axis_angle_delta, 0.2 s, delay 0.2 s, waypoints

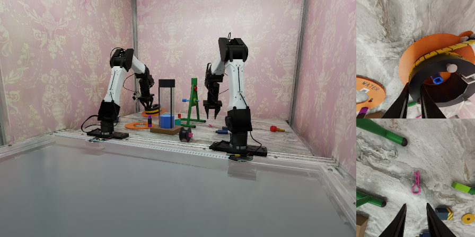R 356 -128 63, 22 8 -97, 28 -96 -2, 37. L 436 315 77, 19 -7 -98, 96 -22 20, 20. Camera -796 -343 273, 92 33 -19, 34 -94 0

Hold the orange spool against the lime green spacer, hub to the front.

right position: 0.0 0.0 0.0; rotation: -0.07 0.99 0.09 0.6; gripper: 3.7
left position: 8.1 -3.0 5.3; rotation: 0.13 -0.65 -0.75 37.8; gripper: 0.0
